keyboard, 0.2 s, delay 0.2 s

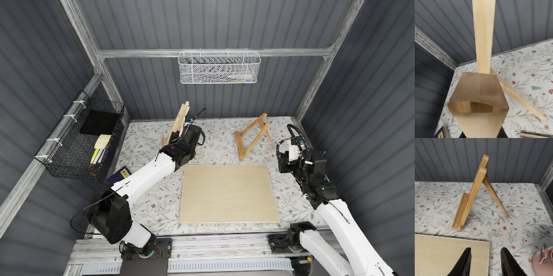R 316 636 433, -11 44 89, 99 3 10, 33. L -133 618 533, -31 41 86, 89 45 10, 11. Camera 876, -1 77 64, 100 1 0

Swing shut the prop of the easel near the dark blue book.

R> a29 r2 w3 i3 q4 j1 x26 L> d2 r1 s2 k1 e5 j1 x10
